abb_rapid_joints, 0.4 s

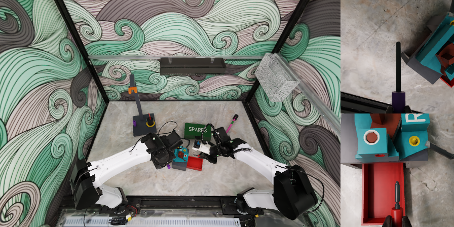R joints 24 78 44 -35 -26 -47, 232 -120 85, 14 54 -83, 97 -24 1, 12. L joints -55 83 72 -68 -4 -85, 171 76 159, 18 -12 -98, 47 -86 19, 13. Camera -123 49 879, 64 1 -77, 0 -100 0
T_ROB_R: MoveAbsJ [24.2,78.0,44.4,-34.6,-26.1,-46.8], vmax, fine, tool0;
T_ROB_R: g_MoveTo 11.6;
T_ROB_L: MoveAbsJ [-55.1,82.8,72.0,-68.1,-4.4,-84.5], vmax, fine, tool0;
T_ROB_L: g_MoveTo 12.6;

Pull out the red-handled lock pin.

T_ROB_R: MoveAbsJ [17.5,91.4,48.4,-28.7,-30.2,-55.4], vmax, fine, tool0;
T_ROB_R: g_MoveTo 4.7;
T_ROB_L: MoveAbsJ [-47.9,89.7,84.0,-74.9,12.0,-84.1], vmax, fine, tool0;
T_ROB_L: g_MoveTo 0.0;
